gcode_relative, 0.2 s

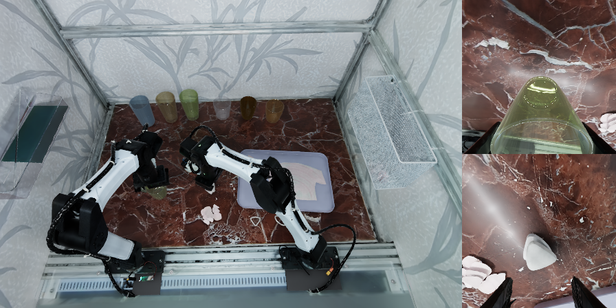R 278 41 61, -1 -1 -100, 88 -47 0, 58. L 240 240 112, -4 1 -100, 23 -97 -2, 72. Camera -132 -36 963, 51 0 -86, -2 -100 -1

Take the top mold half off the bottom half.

T1 G91 G1 X-0.9 Y-0.2 Z-9.7 A-0.2 B0.2 C0.2 S58.7
T2 G91 G1 X0.3 Y0.2 Z0.3 A-0.1 B-0.1 C-0.3 S51.9
